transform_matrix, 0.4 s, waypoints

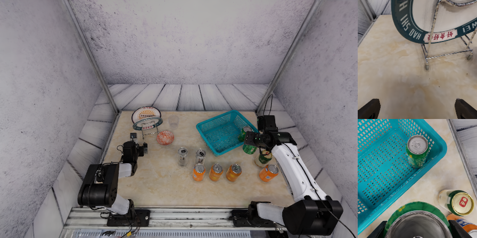R 319 -338 225, 53 -17 -83, -30 -95 0, 66. L 384 325 81, 87 9 -48, 8 -100 -6, 88. Camera -125 53 898, 66 1 -75, 0 -100 -1
right matrix: 0.794 -0.303 0.527 0.319 -0.250 -0.953 -0.171 -0.338 0.554 0.004 -0.832 0.225; gripper: 0.066
left matrix: 0.485 0.075 0.871 0.384 -0.015 -0.995 0.094 0.325 0.874 -0.058 -0.482 0.081; gripper: 0.088

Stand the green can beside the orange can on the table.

right matrix: 0.731 -0.365 0.576 0.299 -0.290 -0.931 -0.221 -0.345 0.617 -0.005 -0.787 0.182; gripper: 0.060
left matrix: 0.484 0.076 0.872 0.384 -0.015 -0.995 0.095 0.325 0.875 -0.059 -0.481 0.081
